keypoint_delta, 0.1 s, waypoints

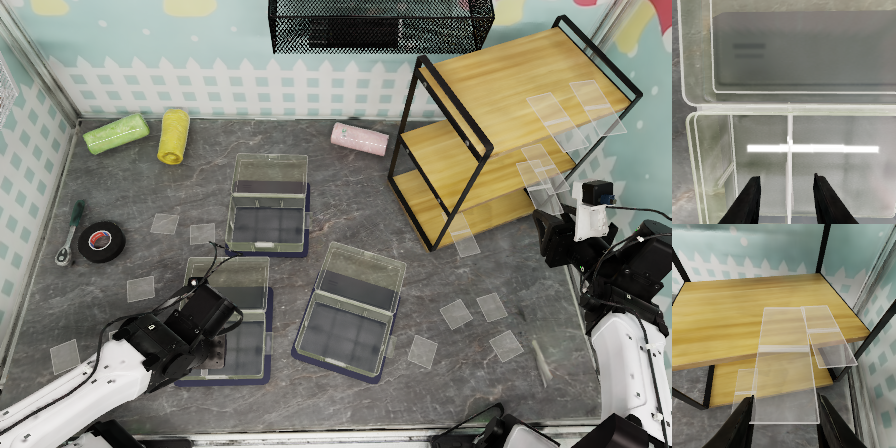R 399 650 377, -18 39 90, 98 -2 21, 43. L -202 822 187, -2 96 26, 100 1 3, 39. Camera 863, 4 88 47, 100 -4 0

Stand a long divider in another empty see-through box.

R500511477533507502448510485 L501494501506499502497499501
